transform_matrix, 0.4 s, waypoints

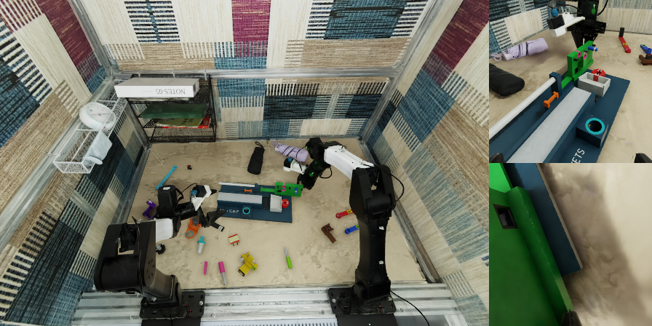R 422 -168 41, -3 36 -93, 84 -50 -22, 0. L 309 168 125, 39 -89 -22, -92 -40 -2, 89. Camera -109 69 863, 63 0 -78, -2 -100 -1
right matrix: 0.549 0.835 -0.030 0.422 0.785 -0.503 0.361 -0.168 0.286 -0.222 -0.932 0.041; gripper: 0.000
left matrix: 0.073 -0.917 0.393 0.309 -0.206 -0.400 -0.893 0.168 0.976 -0.016 -0.218 0.125; gripper: 0.089

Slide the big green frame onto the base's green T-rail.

right matrix: 0.547 0.832 -0.093 0.414 0.784 -0.469 0.407 -0.133 0.295 -0.295 -0.909 0.034
left matrix: 0.072 -0.916 0.394 0.308 -0.204 -0.400 -0.893 0.168 0.976 -0.016 -0.216 0.126
